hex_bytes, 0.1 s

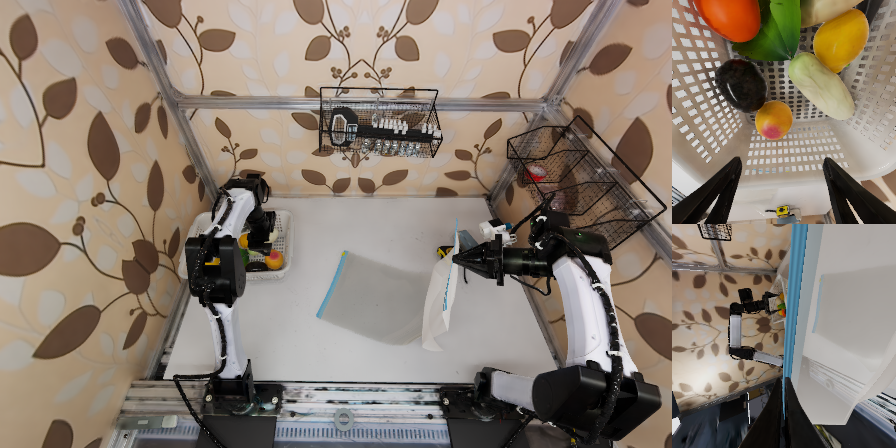R 277 565 358, -86 41 31, 38 91 -16, 3. L -218 763 550, 10 99 6, 0 -6 100, 83. Camera 889, 0 78 63, 100 0 0

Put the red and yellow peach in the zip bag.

800800800800800800FFF800800800800800800191
